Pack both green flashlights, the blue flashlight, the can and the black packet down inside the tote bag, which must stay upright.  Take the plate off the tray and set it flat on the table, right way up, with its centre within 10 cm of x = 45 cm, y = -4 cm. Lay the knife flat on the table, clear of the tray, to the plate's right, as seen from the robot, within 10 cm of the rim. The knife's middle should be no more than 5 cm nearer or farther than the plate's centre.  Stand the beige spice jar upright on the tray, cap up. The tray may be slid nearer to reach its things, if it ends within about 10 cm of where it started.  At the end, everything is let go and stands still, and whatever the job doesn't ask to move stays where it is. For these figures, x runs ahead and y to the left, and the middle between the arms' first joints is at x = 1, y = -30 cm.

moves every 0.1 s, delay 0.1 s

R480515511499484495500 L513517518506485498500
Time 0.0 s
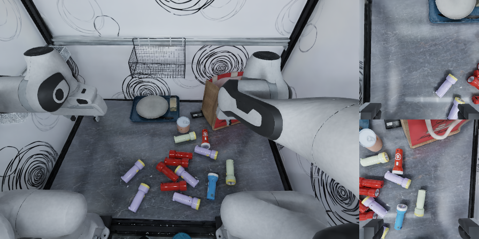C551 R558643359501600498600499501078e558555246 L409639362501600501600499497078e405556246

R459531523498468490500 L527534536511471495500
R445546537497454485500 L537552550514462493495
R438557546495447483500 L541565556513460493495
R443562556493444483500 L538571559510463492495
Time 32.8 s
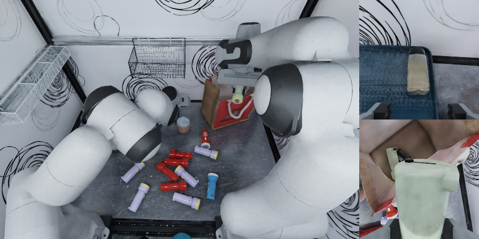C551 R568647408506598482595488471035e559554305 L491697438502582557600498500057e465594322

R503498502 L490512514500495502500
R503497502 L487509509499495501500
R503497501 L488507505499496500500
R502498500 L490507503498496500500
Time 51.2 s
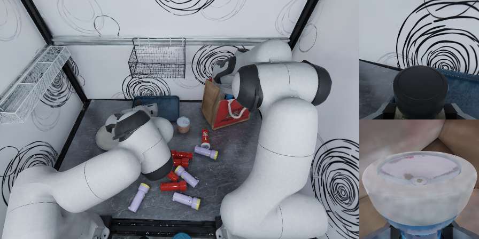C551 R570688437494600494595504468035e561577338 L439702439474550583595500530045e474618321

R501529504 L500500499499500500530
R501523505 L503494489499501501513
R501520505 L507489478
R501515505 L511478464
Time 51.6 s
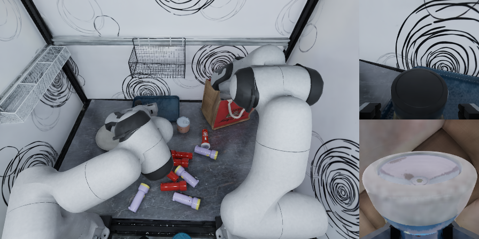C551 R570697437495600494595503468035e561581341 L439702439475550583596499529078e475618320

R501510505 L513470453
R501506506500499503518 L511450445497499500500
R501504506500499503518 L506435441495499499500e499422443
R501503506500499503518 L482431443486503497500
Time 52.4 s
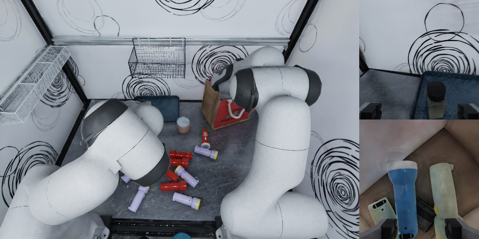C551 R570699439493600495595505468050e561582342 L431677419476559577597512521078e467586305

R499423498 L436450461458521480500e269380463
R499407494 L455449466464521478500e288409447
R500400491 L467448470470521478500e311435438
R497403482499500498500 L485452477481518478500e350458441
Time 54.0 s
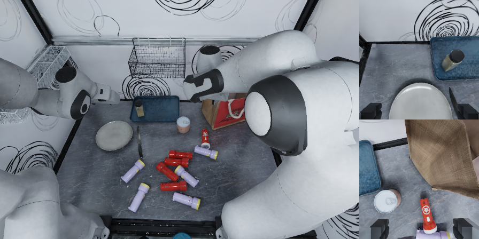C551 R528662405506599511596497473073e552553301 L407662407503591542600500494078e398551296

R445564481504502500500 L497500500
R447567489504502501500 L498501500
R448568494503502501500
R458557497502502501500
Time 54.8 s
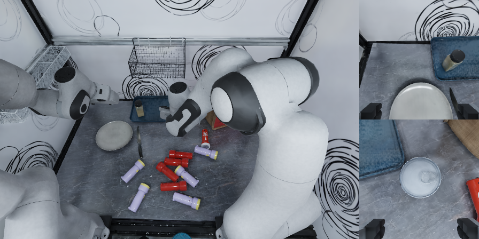C551 R501692398504599514596500473075e541563318 L406662407503591542600499495078e398551296

R502499503502502499500
R502499501502502499500
hold
hold
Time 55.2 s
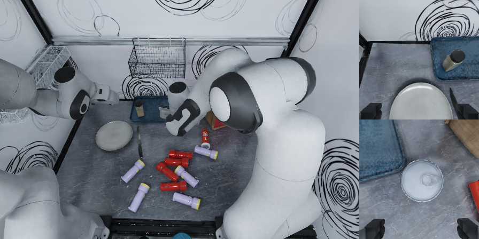C551 R501693399504599515596500472075e540563319 L406662407503591542600499495078e398551296

hold
R500500498
R501500498
R501500498
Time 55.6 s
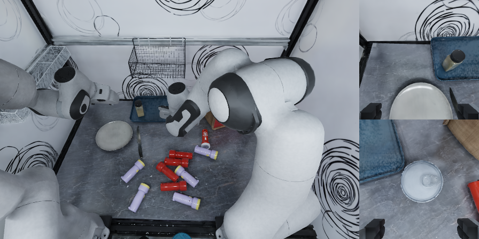C551 R500693399505599516596500471075e540563319 L406662407503591542600499495078e398551296

R501500498
R501500498
R501500498
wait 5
R502511503
R503523506
R504536508
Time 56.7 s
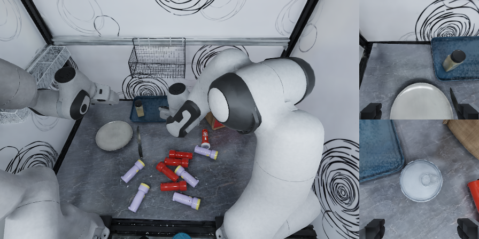C551 R501693399505599517596500471075e540564320 L406662407502591542600500495078e398551296

R503546509
R500550511
R498551514
R497539522
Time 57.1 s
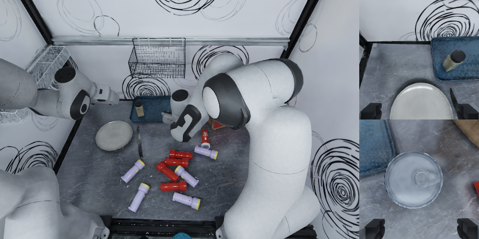C551 R503703399504599516596500471075e538568325 L406662407502591542600500495078e398551296

R498528529
R500517534
R502510536
R504507534
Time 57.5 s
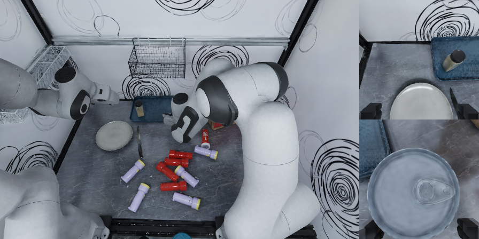C551 R504710404505598517596501470075e536574331 L406662407502591542600500495078e398551296

R505507532
R503507523
R500508515498498499500
R498508509497498499490
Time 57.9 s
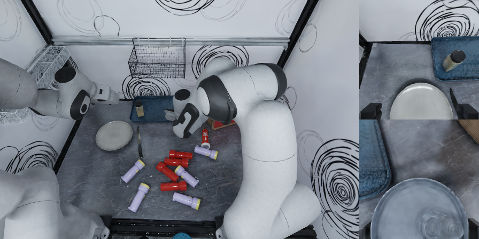C551 R506710411505598519595501470076e537576334 L406662407502591542600500495078e398551296

R497507506497498499490
R497507505497498499483
R497507505497498499483
R497490502498499500460
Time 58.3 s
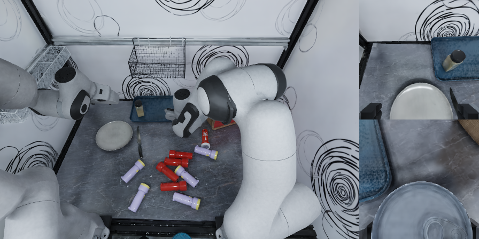C551 R506710412505598518596501471073e537577334 L406662407502591542600500495078e398551296

R497473498498500500460
R503446493498500500460
R509420489
R522403485
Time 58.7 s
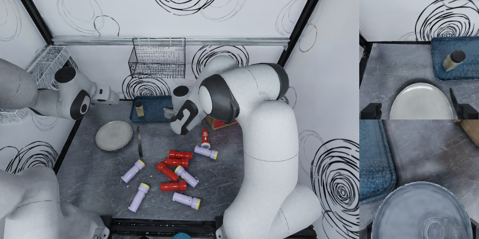C551 R505706412505599516596500471073e539574332 L406662407502591542600500495078e398551296

R533396479
R543398474499501499490
R547402472
R551409476
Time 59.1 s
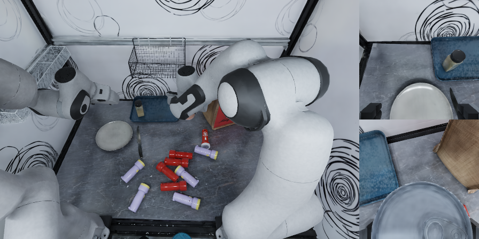C551 R512679412506599516596499471073e546561317 L406662407502591542600500495078e398551296

R554414480499500500490
R562425491499501501490
R569434500498501502490
R576452513498501504490
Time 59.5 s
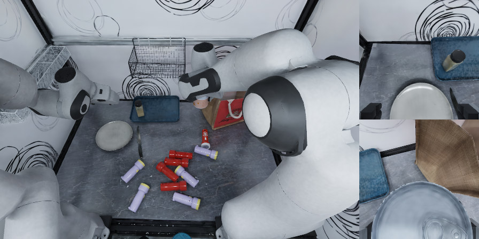C551 R528655409506599514595498470073e552553300 L406662407502591542600500495078e398551296

R579466525498501505490
R576482536498501506490
R571495542497501506490
R554503540497501505490
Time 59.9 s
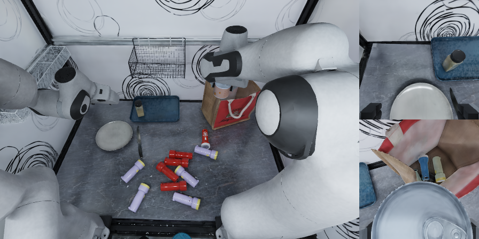C551 R552644415502599513595502468073e557552297 L406662407502591542600500495078e398551296

R539507536497501504490
R519505525
R506500516
R499496509
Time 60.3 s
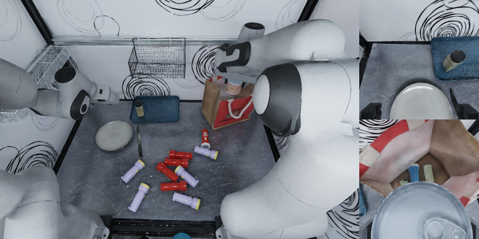C551 R566647423500599510594504466073e559555306 L406662407502591542600500495078e398551296

R497493504
R497492502
R497493502
R498494501
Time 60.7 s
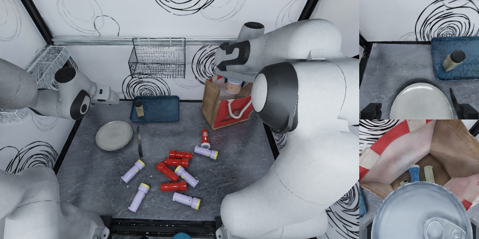C551 R566647424499600510594504467073e559555307 L406662407502591542600500495078e398551296

R499496500
R500498499
hold
hold
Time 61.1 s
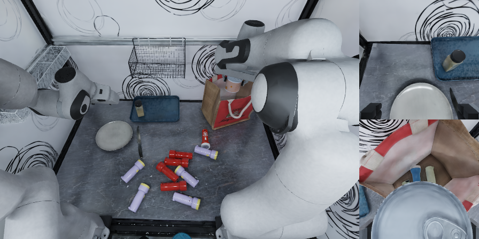C551 R565646425498600510594505467073e559555307 L406662407502591542600500495078e398551296

hold
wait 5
R499499515500498507490
R499498532499497515490
R501514549498497520490
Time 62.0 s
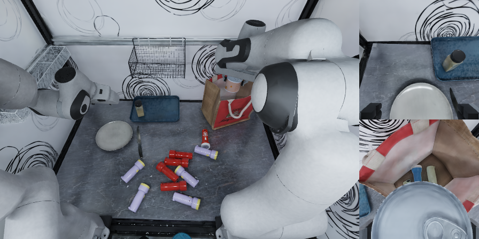C551 R564645425494599510594508468073e559556309 L406662407502591542600500495078e398551296

R504533562497497523490
R506562552497497516490
R505584539497498509490
R502594525498499504490
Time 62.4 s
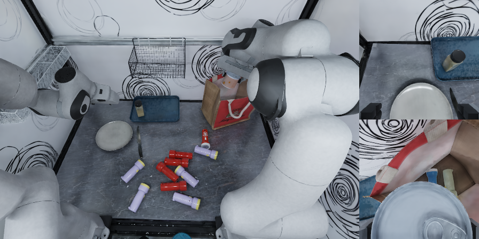C551 R565652436475596508592526470073e561562320 L406662407502591542600500495078e398551296

R499592517
R499577513
R500562511
R502546510
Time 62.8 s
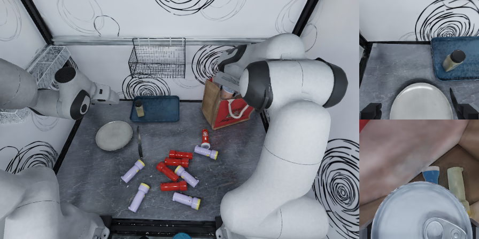C551 R565677439473596505592527471072e563571332 L406662407502591542600500495078e398551296

R502535509
R503527509
R502525509
R502519509
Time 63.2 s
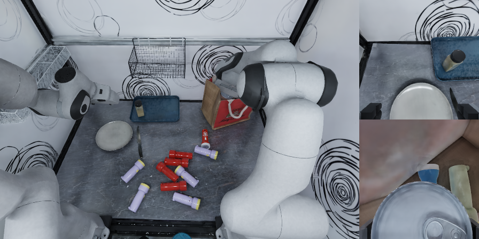C551 R565687439473596505592527471072e563576337 L406662407502591542600500495078e398551296

R502514509
R501510508502501501514
R501507508502501501507
R501507508502501501506
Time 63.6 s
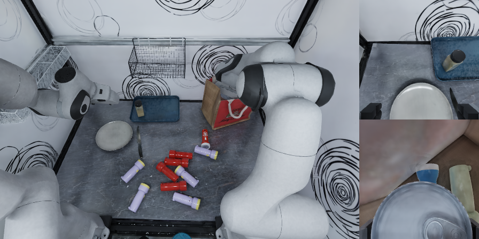C551 R565689439473596505592527471073e563577338 L406662407502591542600500495078e398551296

R502508507502501501505
R502491505
R502474503
R501446501
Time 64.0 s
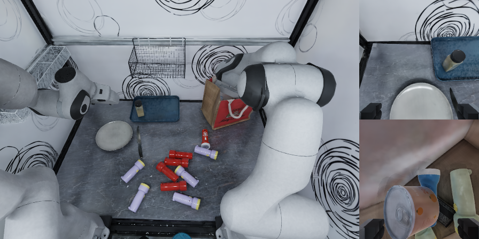C551 R565688441472596507591529471076e564576337 L406662407502591542600500495078e398551296

R499421498
R499404490
R500397484497501498500
R502404467496502498500
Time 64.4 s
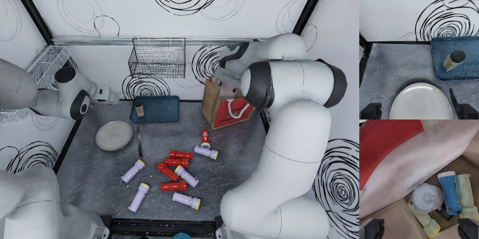C551 R565668444470595510591531473076e564571331 L406662407502591542600500495078e398551296

R502415454496502497500
R503440450496502497500
R503461449495502497500
R503483459495502497500
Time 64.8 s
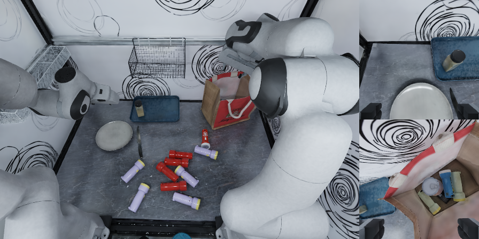C551 R565642438470595510591532474076e563561319 L406662407502591542600500495078e398551296

R503497469495502497500
R503504478496503497500
R503506483496503498500
R503504485496503498500
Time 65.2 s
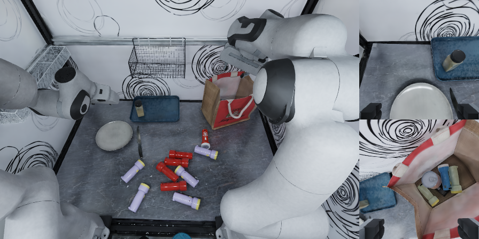C551 R564638432470595509591531473076e562558313 L406662407502591542600500495078e398551296

R503502486497503498500
R502501488497502498500
R501499491
R499498494
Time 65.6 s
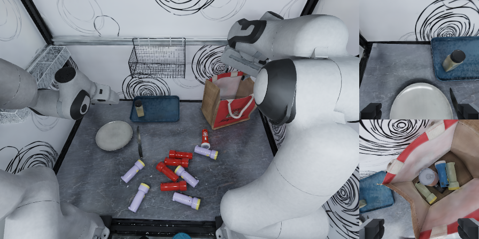C551 R565639430472596507591529471076e562557312 L406662407502591542600500495078e398551296

R499499497
hold
hold
R499501502
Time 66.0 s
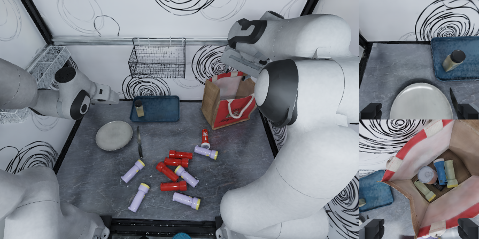C551 R565639428472596507591529470076e562557311 L406662407502591542600500495078e398551296

R500501502
R500501502
R500501502
R500501502
R500501502
R500501502
R500501502
R500501502
R500501502
R500500502
R500500502
R500499502
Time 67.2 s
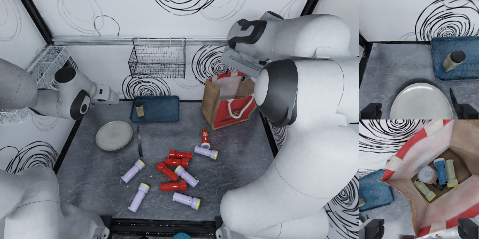C551 R565639428472596506591528470076e562557311 L406662407502591542600500495078e398551296

R500499502
R500499502
R500499502
hold
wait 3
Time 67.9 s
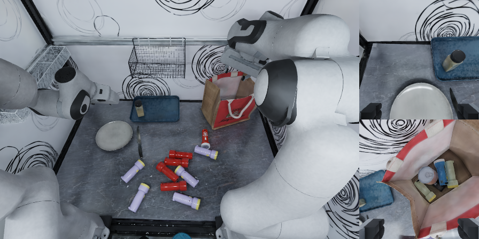C551 R565639429472596507591528470076e562557311 L406662407502591542600500495078e398551296

hold
hold
hold
hold
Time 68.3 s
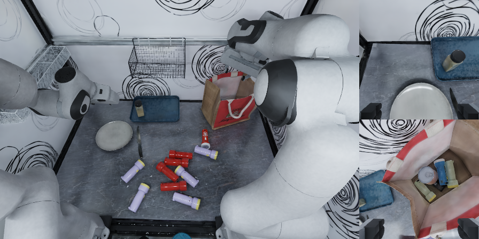C551 R565639429472596507591528470076e562557311 L406662407502591542600500495078e398551296

done
